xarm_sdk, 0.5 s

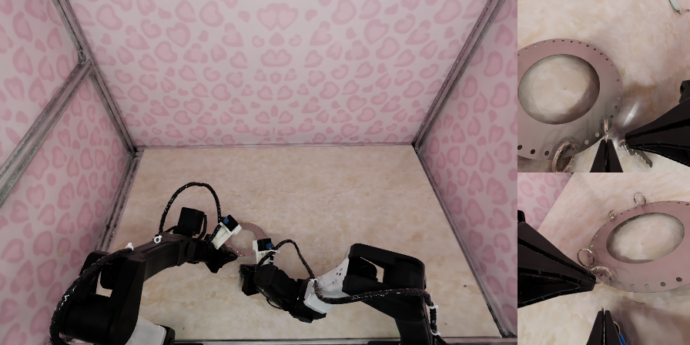R 226 109 31, 62 62 -48, 36 -77 -52, 2. L 255 141 46, 18 -67 -73, -76 -56 33, 2. Camera -123 56 879, 64 1 -77, -1 -100 -1
right.set_servo_cartesian([226.1, 108.5, 31.0, -132.7, -44.4, -12.0])
right.set_gripper_position(15)
left.set_servo_cartesian([255.2, 141.3, 46.0, 155.5, -37.2, -38.3])
left.set_gripper_position(15)

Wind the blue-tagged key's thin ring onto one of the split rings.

right.set_servo_cartesian([233.8, 112.1, 44.0, -132.8, -46.0, -12.9])
right.set_gripper_position(0)
left.set_servo_cartesian([234.2, 150.0, 30.2, 156.9, -24.9, -41.1])
left.set_gripper_position(0)
